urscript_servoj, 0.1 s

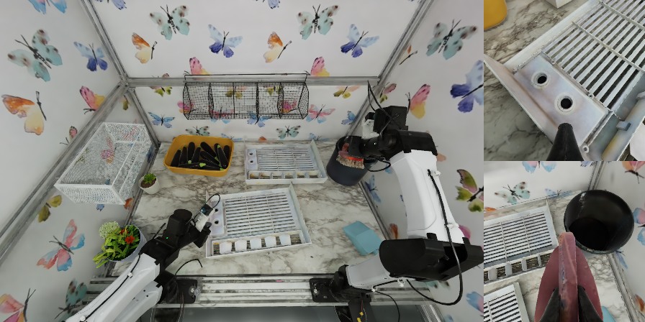R joints -8 91 105 -64 5 4, 397 -376 315, 62 -17 -77, -25 -97 1, 17. L joints -24 45 16 -15 11 11, 213 175 71, 56 -46 -69, -63 -77 0, 0. Camera -53 42 802, 63 0 -77, -1 -100 0
servoj([-0.1382, 1.5897, 1.8369, -1.1234, 0.0906, 0.0714]) # right
rq_move(210) # right
servoj([-0.4148, 0.7925, 0.2807, -0.2652, 0.1914, 0.1846]) # left
rq_move(255) # left

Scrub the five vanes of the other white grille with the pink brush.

servoj([-0.0341, 1.4534, 1.6968, -1.0973, 0.1512, 0.1578]) # right
rq_move(255) # right
servoj([-0.4179, 0.7953, 0.2797, -0.2915, 0.1793, 0.1800]) # left
